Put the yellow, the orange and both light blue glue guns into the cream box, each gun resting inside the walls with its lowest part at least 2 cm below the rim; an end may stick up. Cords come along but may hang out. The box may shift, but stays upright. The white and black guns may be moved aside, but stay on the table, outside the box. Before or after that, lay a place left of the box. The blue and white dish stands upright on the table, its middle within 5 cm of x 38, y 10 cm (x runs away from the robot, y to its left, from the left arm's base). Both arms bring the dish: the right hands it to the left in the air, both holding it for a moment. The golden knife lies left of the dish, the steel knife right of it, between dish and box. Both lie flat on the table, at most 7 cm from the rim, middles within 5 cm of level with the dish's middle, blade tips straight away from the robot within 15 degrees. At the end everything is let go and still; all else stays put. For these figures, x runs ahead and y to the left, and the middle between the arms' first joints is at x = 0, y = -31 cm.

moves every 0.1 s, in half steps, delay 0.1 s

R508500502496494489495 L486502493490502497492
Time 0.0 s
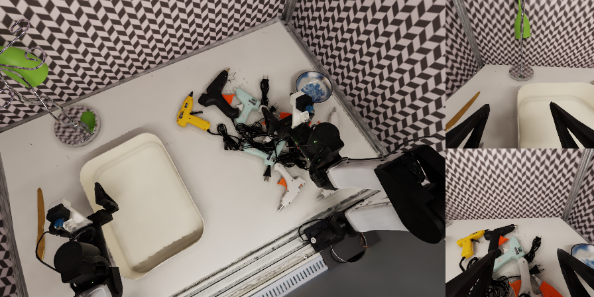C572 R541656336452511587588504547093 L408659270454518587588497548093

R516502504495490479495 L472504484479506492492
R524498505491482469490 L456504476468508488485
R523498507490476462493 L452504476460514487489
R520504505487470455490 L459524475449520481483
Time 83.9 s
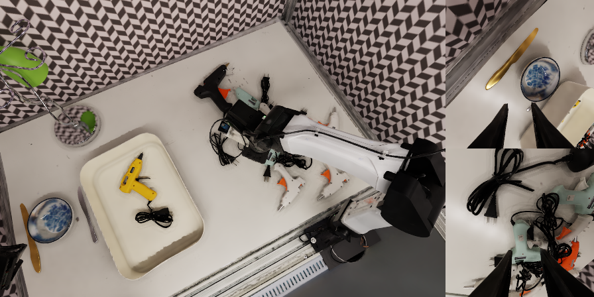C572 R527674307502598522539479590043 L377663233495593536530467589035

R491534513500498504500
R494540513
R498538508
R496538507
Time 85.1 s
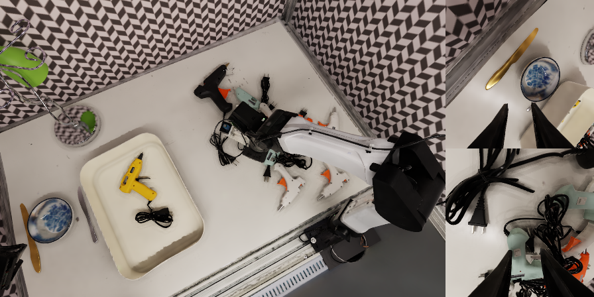C572 R526680310498597523538479590043 L377663233495593536530467589035

R501534503
R501534503
R501534503
R501534503
R501534503
R498514499
R497494496
R494500490
R490504484
R491506487
R492512489
R495518493
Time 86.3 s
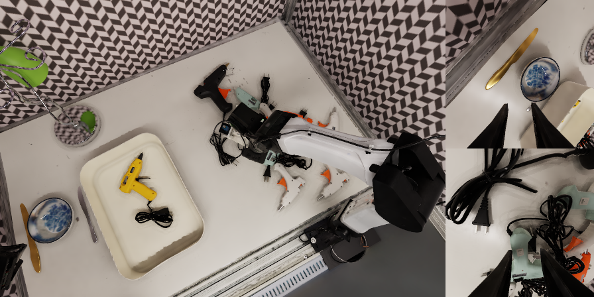C572 R526680309498597523538480590043 L377663233495593536530467589035

R497524496
R497530496
R498536495
R499532493
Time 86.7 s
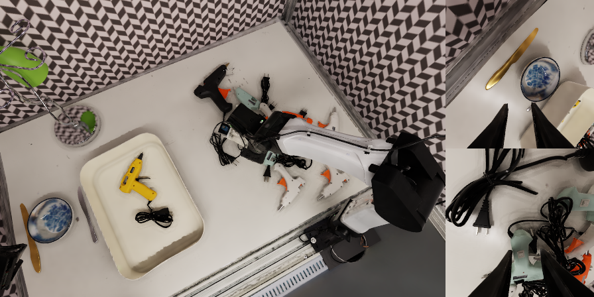C572 R525681309498597523538480590043 L377663233495593536530467589035

R499526493
R498520495
R499520493
R499520493
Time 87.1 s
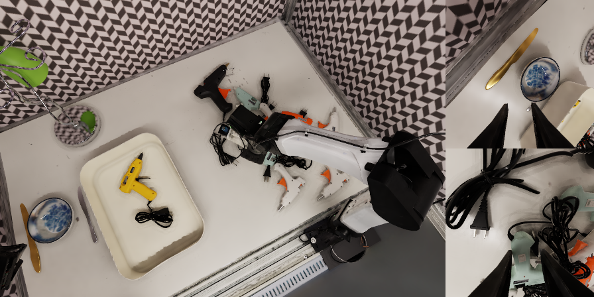C572 R525682309498597523538480590043 L377663233495593536530467589035

R501520494
R501516494
R502510496
hold
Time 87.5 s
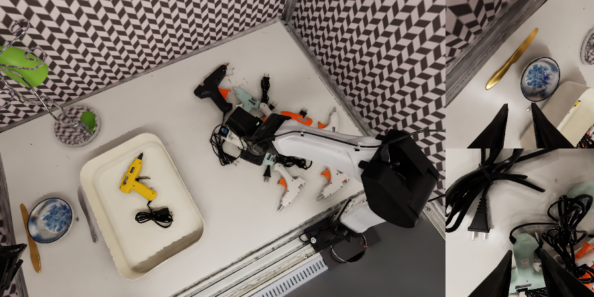C572 R525685309499598522539480590043 L377663233495593536530467589035

hold
hold
R501500498500500500460
R501500498500500500460
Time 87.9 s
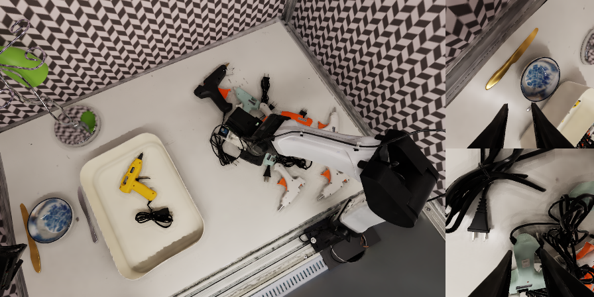C572 R525685308499598521539481590036 L377663233495593536530467589035

R500500500500500500472
R500500500500500500472
R500500500500500500472
R490488488490500506490
R479476476479498514490
R474464471469498522490
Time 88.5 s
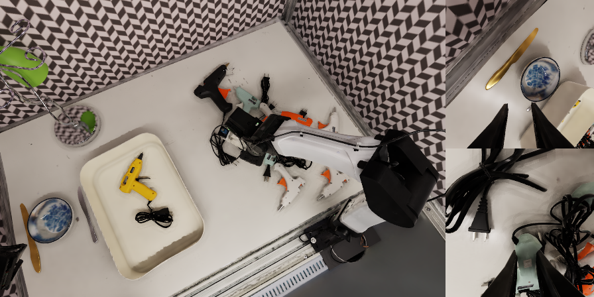C572 R525685308499598521539481590028 L377663233495593536530467589035

R466454470458498530490
R466446474453498537490
R470440479451498540490
R471440481451496540490
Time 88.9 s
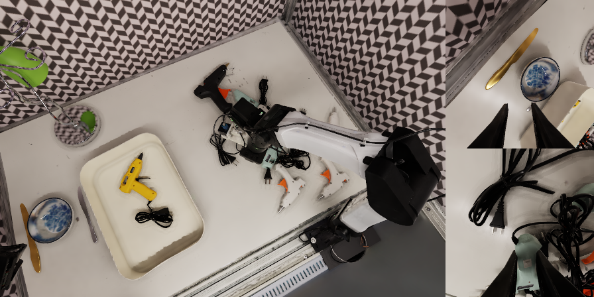C572 R523681305489599504542501591028 L377663233495593536530467589035

R473440482451492540490
R475438483451490540490
R477436484452490543490
R477432484452492543490
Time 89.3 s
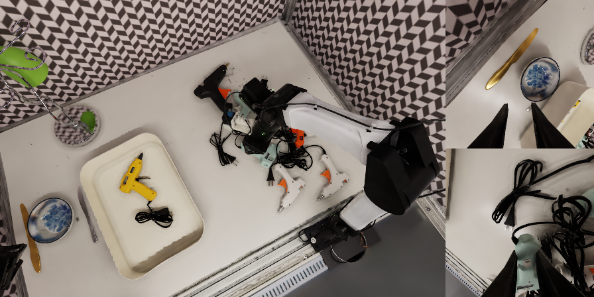C572 R521676306474595483542528586028 L377663233495593536530467589035

R477428484451492545490
R479428485451492545490
R479426485450492547490
R479418485454492551490
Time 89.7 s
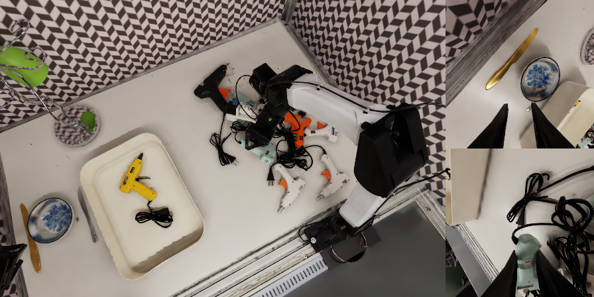C572 R520671307461584463536551578028 L377663233495593536530467589035

R479412485458492557490
R479402485465494561490
R478396487470494565490
R478384491490494564490
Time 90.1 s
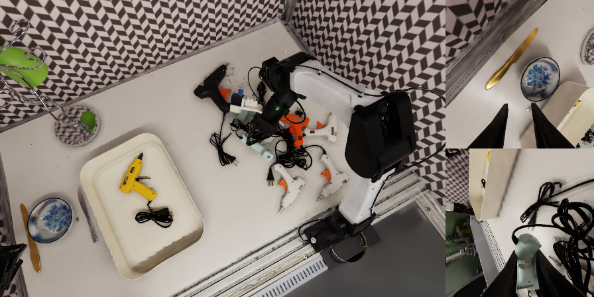C572 R520665307448568449524569568028 L377663233495593536530467589035

R478372496505496565490
R479364496521500548490
R479352496531502536490
R482340496541504521490
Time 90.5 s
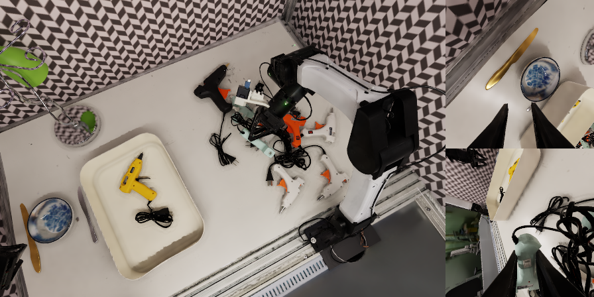C572 R520657308438559449510571570028 L377663233495593536530467589035

R484342496544506506490
R487356491543508495490
R494374490542512487490
R504390491541516485490
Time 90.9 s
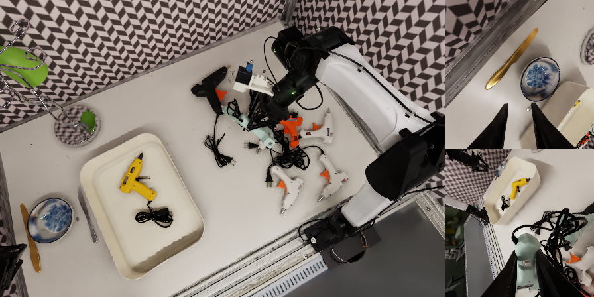C572 R517638309437569465510552585028 L377663233495593536530467589035

R509396496544518484490
R511400496542516487490
R508404497541514489490
R510426498530512497490
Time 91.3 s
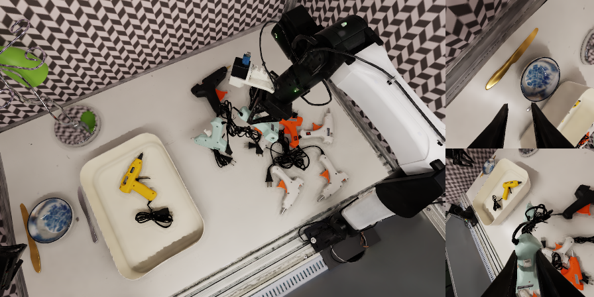C572 R517627309443581483520533592028 L377663233495593536530467589035

R510446498520508501490
R510460498512506504490
R506462496510502507490
R502458496511500510490
